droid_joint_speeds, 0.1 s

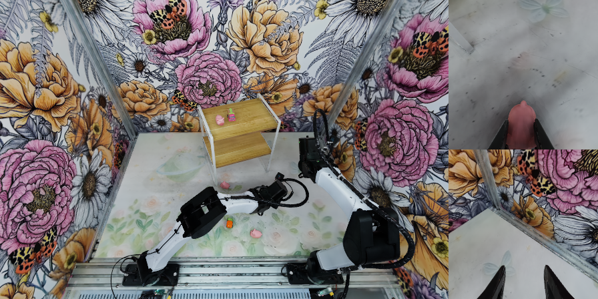R joints 6 85 63 -23 49 37, 390 -389 226, 55 -70 -46, -79 -61 0, 44. L joints -62 136 97 -8 -18 -19, 325 -200 34, 58 -43 -70, -59 -81 1, 23. Camera -126 42 893, 64 -1 -77, -1 -100 1

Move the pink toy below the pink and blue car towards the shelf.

[0.00, 0.00, 0.00, 0.00, 0.00, 0.00, 0.51, 0.01, -0.01, -0.02, 0.02, 0.01, 0.01, 0.76]
